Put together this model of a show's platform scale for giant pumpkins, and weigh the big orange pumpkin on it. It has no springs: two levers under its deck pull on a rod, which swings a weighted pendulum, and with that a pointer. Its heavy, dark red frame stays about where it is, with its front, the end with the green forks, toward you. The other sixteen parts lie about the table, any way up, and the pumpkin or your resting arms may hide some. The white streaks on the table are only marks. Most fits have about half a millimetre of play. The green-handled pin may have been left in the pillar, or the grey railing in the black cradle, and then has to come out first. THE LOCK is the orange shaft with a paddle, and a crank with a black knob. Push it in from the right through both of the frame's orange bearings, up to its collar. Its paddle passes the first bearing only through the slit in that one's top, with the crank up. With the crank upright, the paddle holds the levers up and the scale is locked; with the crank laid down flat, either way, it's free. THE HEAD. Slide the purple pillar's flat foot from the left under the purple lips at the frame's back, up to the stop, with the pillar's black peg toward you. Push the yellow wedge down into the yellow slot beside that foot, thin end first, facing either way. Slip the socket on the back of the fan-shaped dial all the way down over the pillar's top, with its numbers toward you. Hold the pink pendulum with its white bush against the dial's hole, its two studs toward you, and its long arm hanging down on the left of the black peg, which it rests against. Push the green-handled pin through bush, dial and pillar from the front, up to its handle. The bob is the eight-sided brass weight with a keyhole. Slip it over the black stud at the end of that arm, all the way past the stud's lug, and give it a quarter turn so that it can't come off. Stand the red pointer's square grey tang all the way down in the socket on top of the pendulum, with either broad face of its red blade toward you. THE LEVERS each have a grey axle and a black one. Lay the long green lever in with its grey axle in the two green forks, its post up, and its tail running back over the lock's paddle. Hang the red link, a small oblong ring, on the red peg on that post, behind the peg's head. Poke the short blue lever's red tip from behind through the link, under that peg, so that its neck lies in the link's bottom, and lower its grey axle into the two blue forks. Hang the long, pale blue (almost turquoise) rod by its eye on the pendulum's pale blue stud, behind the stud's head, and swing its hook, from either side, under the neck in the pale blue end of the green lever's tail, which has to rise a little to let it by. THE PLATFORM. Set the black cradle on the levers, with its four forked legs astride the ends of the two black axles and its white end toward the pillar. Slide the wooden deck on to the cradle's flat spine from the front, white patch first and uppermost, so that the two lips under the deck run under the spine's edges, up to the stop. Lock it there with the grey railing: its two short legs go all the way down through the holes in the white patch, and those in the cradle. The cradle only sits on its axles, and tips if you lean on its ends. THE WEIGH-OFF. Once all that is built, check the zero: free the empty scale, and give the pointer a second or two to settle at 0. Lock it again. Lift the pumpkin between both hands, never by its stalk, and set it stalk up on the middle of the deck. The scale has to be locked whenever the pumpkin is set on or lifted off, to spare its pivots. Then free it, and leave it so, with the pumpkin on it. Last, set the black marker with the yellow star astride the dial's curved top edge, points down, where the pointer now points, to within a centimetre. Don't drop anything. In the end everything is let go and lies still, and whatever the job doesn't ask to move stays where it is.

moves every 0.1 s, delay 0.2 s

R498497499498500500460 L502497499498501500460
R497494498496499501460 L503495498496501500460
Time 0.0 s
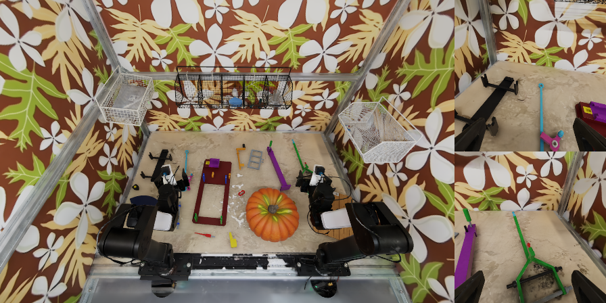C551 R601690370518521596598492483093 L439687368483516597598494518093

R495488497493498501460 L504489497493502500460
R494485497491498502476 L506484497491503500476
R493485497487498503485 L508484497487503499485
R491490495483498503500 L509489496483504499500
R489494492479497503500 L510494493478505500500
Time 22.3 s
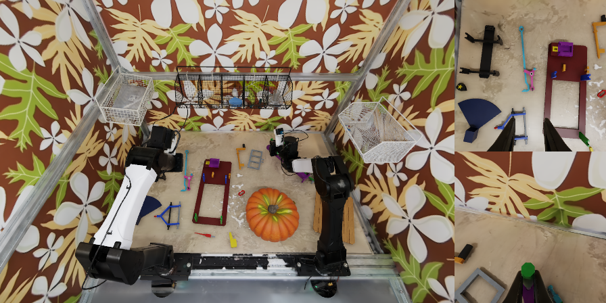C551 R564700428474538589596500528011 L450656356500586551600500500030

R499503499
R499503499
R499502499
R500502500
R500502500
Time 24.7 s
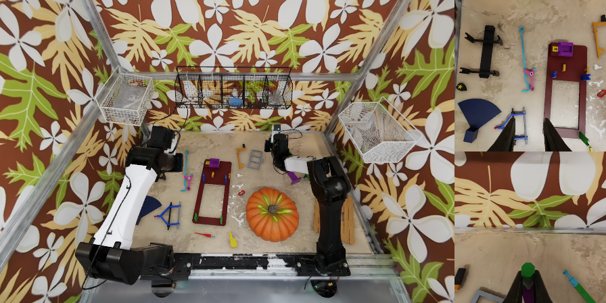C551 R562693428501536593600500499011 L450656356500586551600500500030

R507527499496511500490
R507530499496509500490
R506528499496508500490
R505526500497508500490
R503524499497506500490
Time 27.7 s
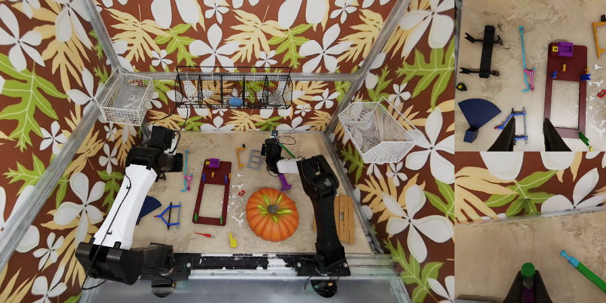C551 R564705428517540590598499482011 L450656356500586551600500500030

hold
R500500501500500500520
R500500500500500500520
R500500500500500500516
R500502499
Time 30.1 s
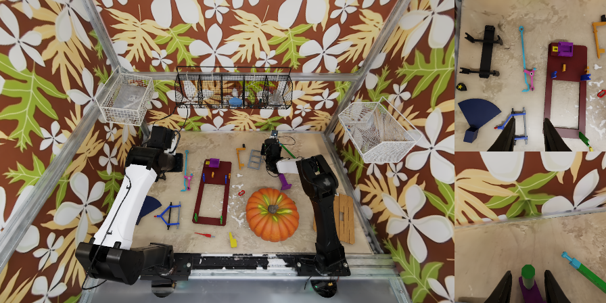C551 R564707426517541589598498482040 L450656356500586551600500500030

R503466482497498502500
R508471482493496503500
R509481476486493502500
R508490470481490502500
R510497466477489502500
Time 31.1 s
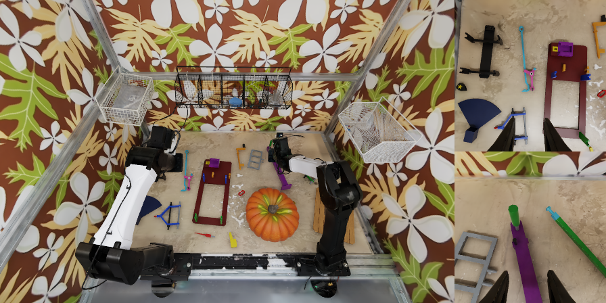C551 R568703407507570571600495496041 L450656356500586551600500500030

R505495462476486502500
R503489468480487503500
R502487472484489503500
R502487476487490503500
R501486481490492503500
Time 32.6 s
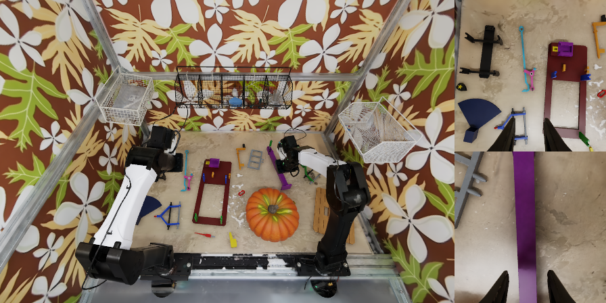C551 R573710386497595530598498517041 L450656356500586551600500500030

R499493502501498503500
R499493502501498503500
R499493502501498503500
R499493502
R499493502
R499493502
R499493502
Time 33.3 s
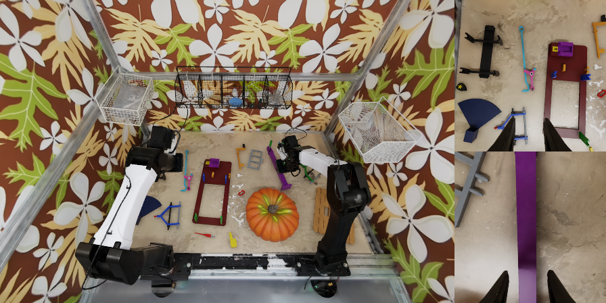C551 R573710386494595529598501519041 L450656356500586551600500500030

R500494502
R500495501
R500497500
hold
hold
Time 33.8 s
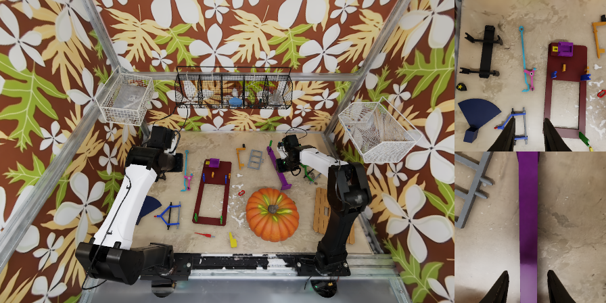C551 R573709386493595531598501520041 L450656356500586551600500500030

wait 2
R498508503
R497513505
R496517506
R496521507
R497524506
R498525505
R499524505
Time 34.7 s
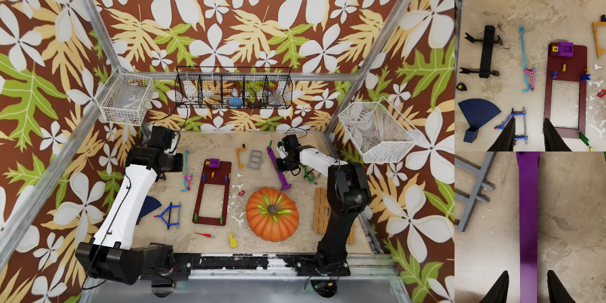C551 R572710388493594532598501520041 L450656356500586551600500500030

R499521503
R499521503
R498522503
R499522502
R499521501
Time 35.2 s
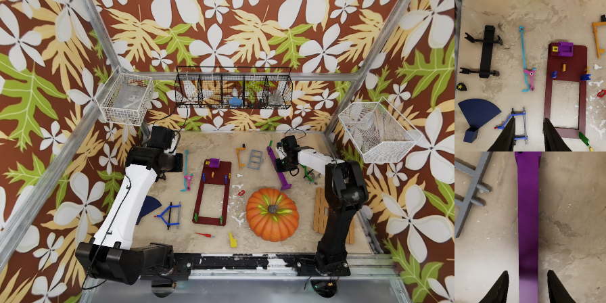C551 R572712389493594533598501520041 L450656356500586551600500500030

R499517500
R499516500
R499516499
R499516499
R500514499
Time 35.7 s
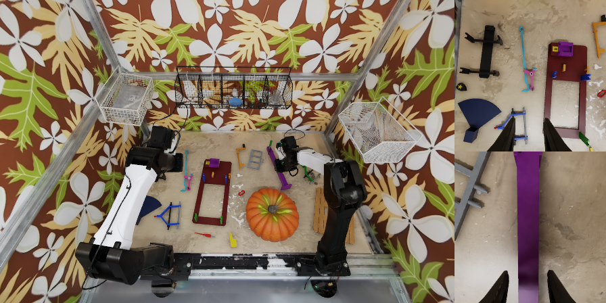C551 R572714390493594533598501520041 L450656356500586551600500500030

R500509499
R500504499
hold
R500501498
R500502498
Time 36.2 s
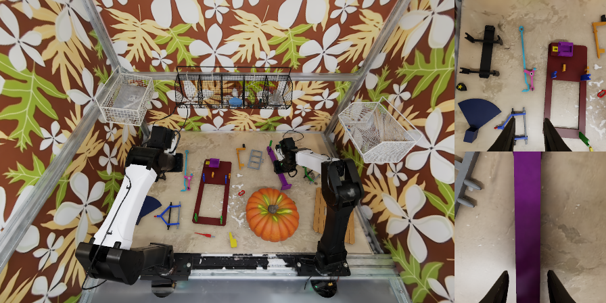C551 R572717390493595531598501519041 L450656356500586551600500500030

R500502498
R500502498
R500502498
R500502498
R500501498
R500501498
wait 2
R500500500500499500460
R500500500500499500460
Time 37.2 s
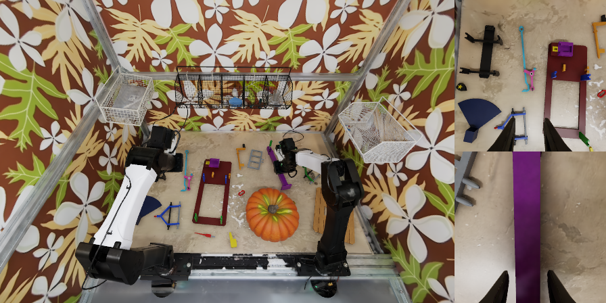C551 R572718389493595531598501519041 L450656356500586551600500500030

R500500500500499500479
R500500500500499500479
R500500500500499500479
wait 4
R500491500 L506500507498502496508
R500483500 L513501514496505493508
R493476501501501501490 L523503524494508488505
R486468504502501502490 L532504529492511484500
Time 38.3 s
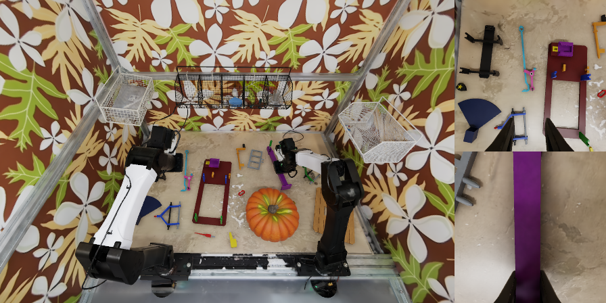C551 R572718389493595531598501520022 L451656357502586551600498499037

R486468505503501502490 L527503520493509486500
R476463509507503505490 L526503517494509486500
R469458513510505508490 L526502514494509486500
R463452516512506510490 L527501518493510485500
R458446517514506512490 L527504519492510484500
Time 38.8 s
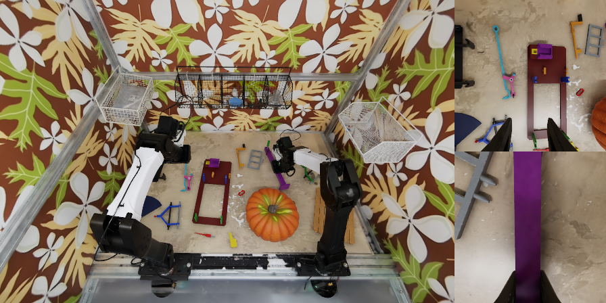C551 R567715388492596528598502520022 L461658366520588543598482490037

R456444517516507514490 L527506518492509484500
R455444516516507515490 L527505516492509484500
R466451517514506513490 L521502510494507487500
R464452515514506515490 L520502510494507487500
R462450513514506517490 L521503510494508486500
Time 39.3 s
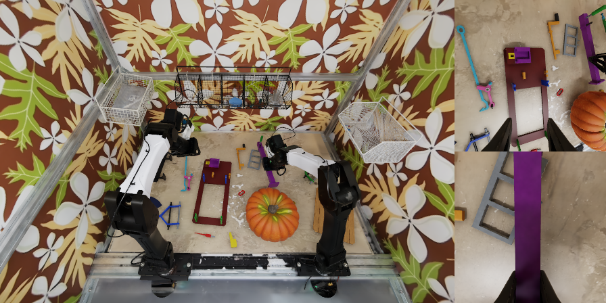C551 R552707388485592536598510517022 L470661375538586533592465484037

R455445511516507519490 L523504515493508484500
R461449510515505517490 L518505511494507487500
R461452506513505518490 L518505509494506487500
R462456503512505519490 L518503509494506486500
R457456499511505520490 L521503513494507484500
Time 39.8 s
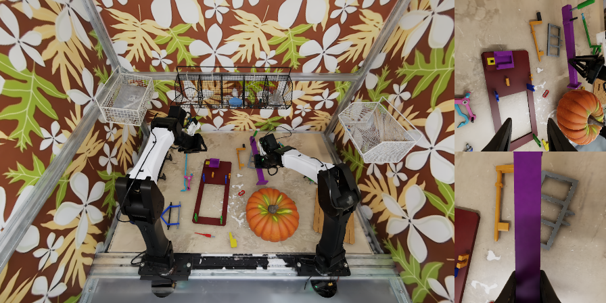C551 R539700388474586544597522515022 L476663380551582525586452481037

R465458502511504518490 L516503510494506487500
R461454501511504520490 L515505506495505489500
R460453500511504521490 L514503503495505490500
R455452497511504523490 L516502504496505490500
R463454500511503520490 L513503504497504492500
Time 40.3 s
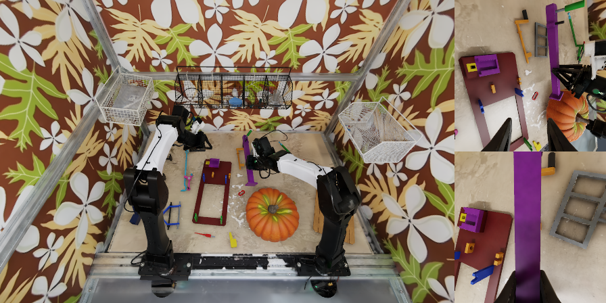C551 R527697385464580547593535512022 L481665384562576518579442480037

R461453500510503521490 L514507502497503494500
R459452501509503522490 L515509503498502496500
R454450498509503524490 L518513504498502496500
R462454499509502521490 L516514503497502496500
R463456499508502520490 L510513502497501497500
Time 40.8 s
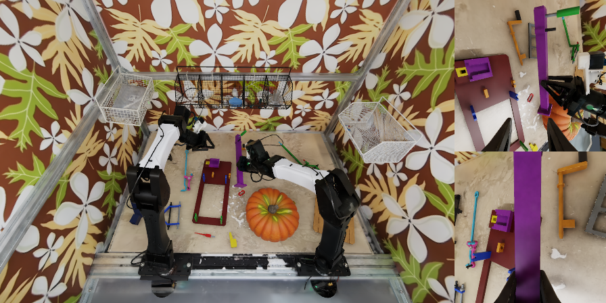C551 R513692381452572550586549511022 L485666385565574517576439478037

R466457501507502520490 L506509502497500497500
R465457502507502520490 L505507501497500497500
R466459502507501518490 L505506500497501497500
R471462503506501516490 L505506499497501497500
R475465505506501515490 L504506499497501498500
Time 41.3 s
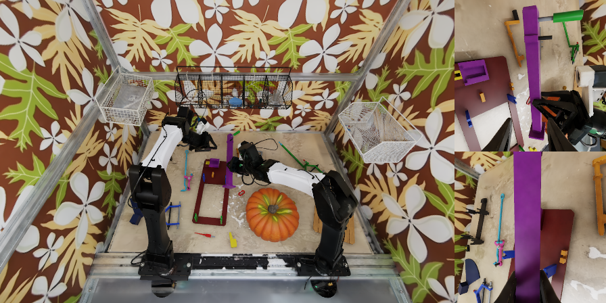C551 R502688377443564551579561512022 L486668386566574517575438478037

R477467507505501514490 L503505499498501498500
R478468508506501513490 L502503499
R478468508506501512490
R478466508506501512490
R477464508507500513490
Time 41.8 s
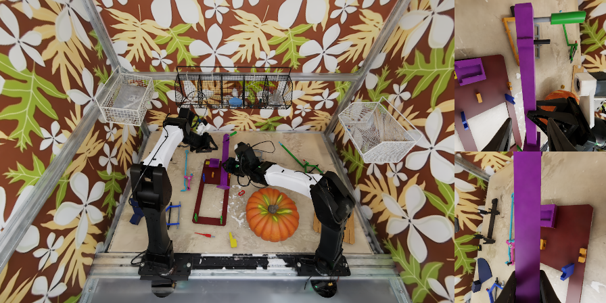C551 R498688375439562550575565510022 L487670386567572514574436479037

R479463509507500513490
R481464509507500512490
R484465510507501510490
R485465510507501510490
R486466510507501510490
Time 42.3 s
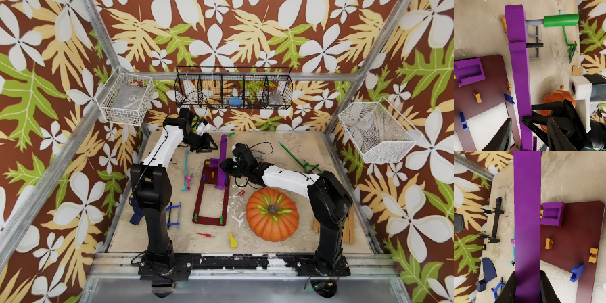C551 R495687375437560550573568510022 L487669386568572514573435479037

R487467509507500509490
R488467509507500509490
R489470508507500508490
R492478506505500506490
R496488502503500503490
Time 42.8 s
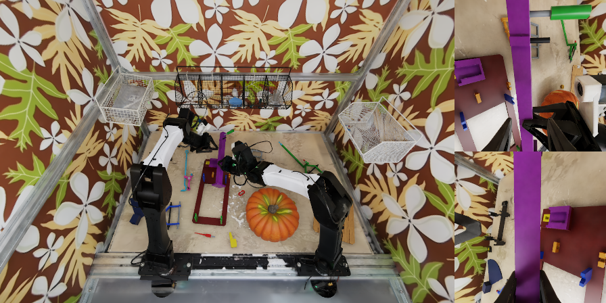C551 R492682377435555552569571513022 L487669386568572514573435479037

R499494501
R501498500
R501498500
R501498499
R501498500
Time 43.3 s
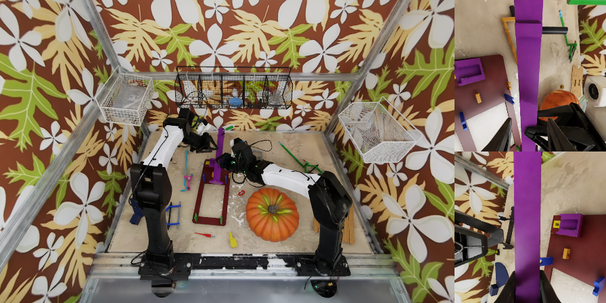C551 R491679378433551554567573514022 L487669386568572514573436479037

R501498500
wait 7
L504504501
L508507502500500501500
L509508502
L509508503
L506510504
L504510504
L505510504
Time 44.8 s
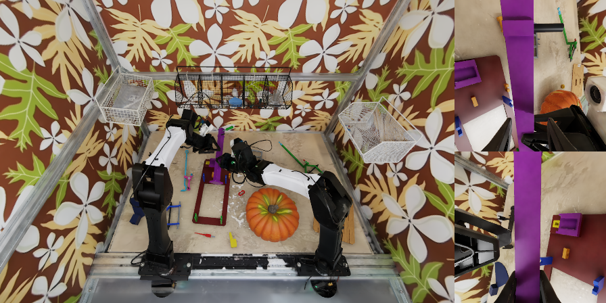C551 R491679377433552553568572514022 L490671386568572514573436477037

L506510504
L506510504
L504508504
L501507504
L500506504
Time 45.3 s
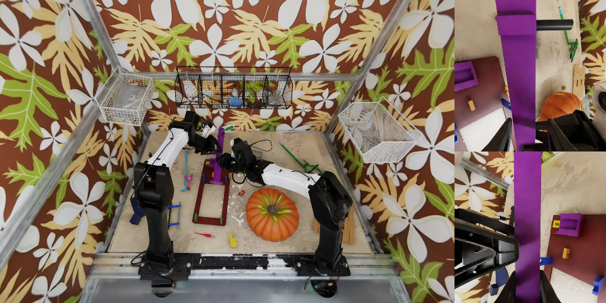C551 R491679377433552554567572514022 L493673386568572514573436476037

L500506503498498502500
L500506502498498502500
L500506502498499501500
L500505502
L500503502
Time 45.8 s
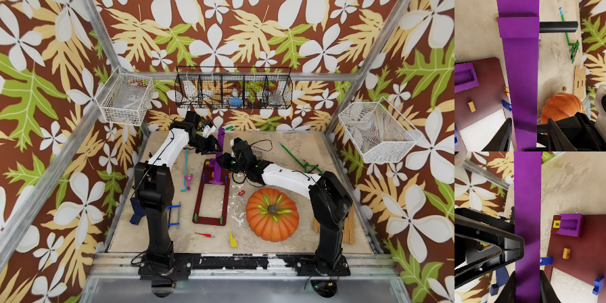C551 R491679377433552554567572514022 L493674386567573514574437477037

hold
L500497501
L500496501
L500496501
L500496501
L500498500
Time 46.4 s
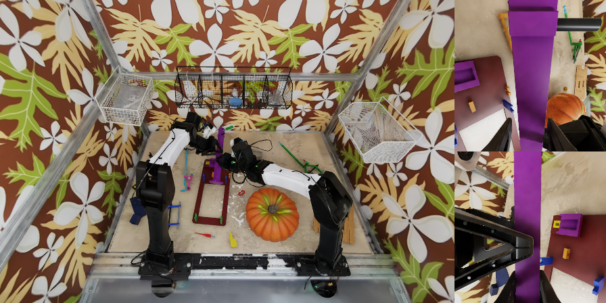C551 R491679377433552554567572515022 L493676387567573514574436478037

hold
hold
hold
L499500499499500500462
L499500499499500500462
L500499499499500500479
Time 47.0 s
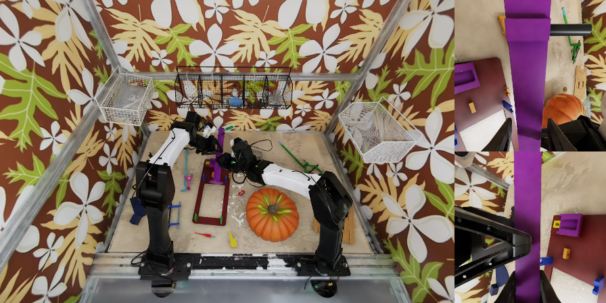C551 R491679377433552554567572515022 L493675387567573514574437478022

L500500499499500500479
L500500499499500500479
hold
hold
hold
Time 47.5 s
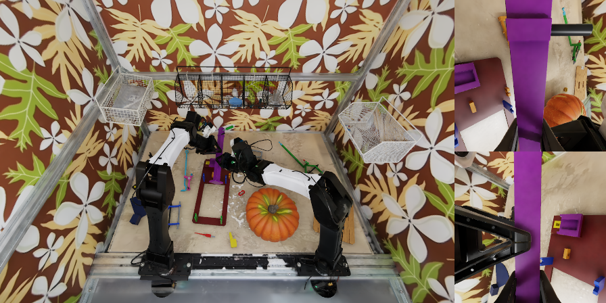C551 R491678377433551554567572515022 L493675387567573514574437478022

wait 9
R500501499499500500514
R500501500499500500513
R500501500500500500511
L500497502
R501503499 L501495504504500499490
R501503499 L501495504504500499490
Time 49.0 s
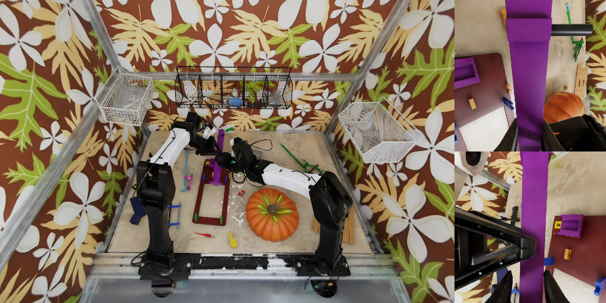C551 R491678378433551554567573515033 L492676386566574512575437480022

R501504499 L501495504504500499490
R501504499 L501495503503500499490
R501504499 L500496501
R501504499 L500496500
R501503499 L500497499
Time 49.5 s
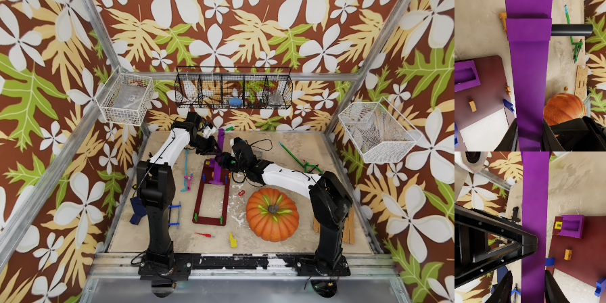C551 R491678378433551554567573515033 L493676387566574513575437479022

R501503499 L500497499
R501503499 L500497499
R501503499 L500496499
R501503499 L500496499
R501503499 L500496499
R501503499 L500497499
R501503499 L500497499
L500498499
hold
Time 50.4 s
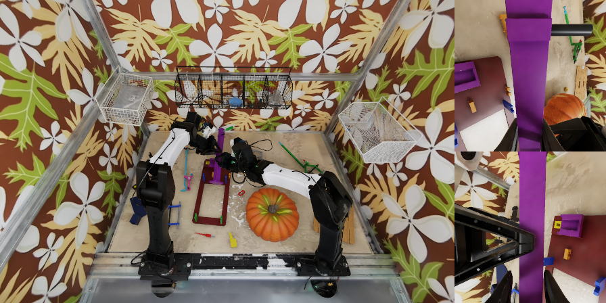C551 R491679377433551554567573515033 L493675387567573514574437479022

hold
hold
R510492494
R520486488500501500500
R525479487
R525475489
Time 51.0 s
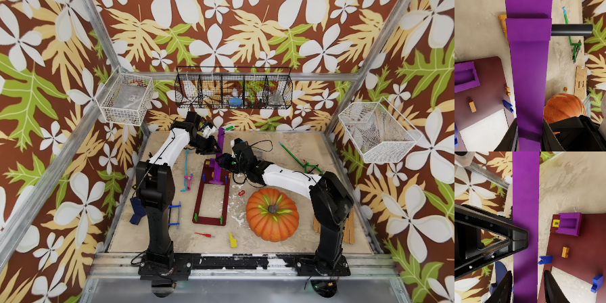C551 R493678375433552553567572515033 L493675387567573514574437478022

R519484496503497500500 L502495500504502499490
R515497498505493499500 L503490499507505498490
R511503500510489499500 L503482500513508496490
R508499502515485501500 L504476501519511495490
R507488505519483504500 L506472501522513494490
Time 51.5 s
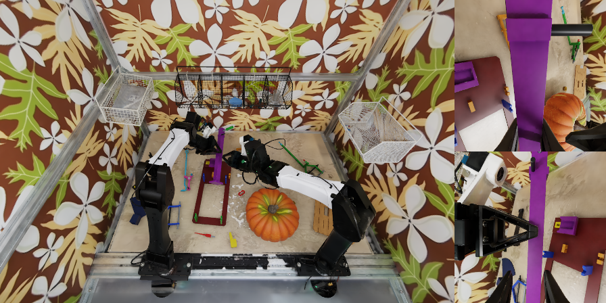C551 R500669373431547555565573520033 L493674386568572514573436476022

R505477506523481506500 L508471502524514493490
R504473507525480506500 L509471504525515493490
R503473506525480506500 L508472504525515493490
R502475505525480506500 L508472504526516493490
R503478504524479505500 L507471503526516493490
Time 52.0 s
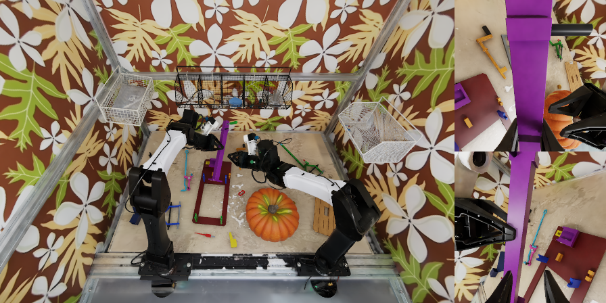C551 R506666376419532549555568548033 L496663385576561520561440449022

R503484504523479504500 L507470503526516492490
R503489505522479504500 L508469502526515492490
R502493506522479503500 L508469502527515492490
R502491506522479504500 L508469501527515492490
R502485507523479504500 L508468501527516492490
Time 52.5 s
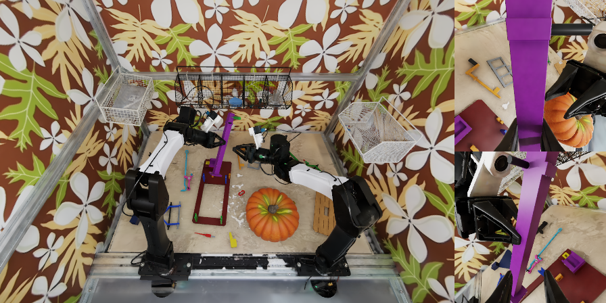C551 R510659379408514536538554575033 L499654385585548520545451425022

R503482507524479505500 L507469501527515492490
R503483507523480505500 L507467501527515492490
R504488506522480504500 L508464502529515492490
R504491506521480504500 L507462502529515492490
R504491506521480503500 L507463503528515492490
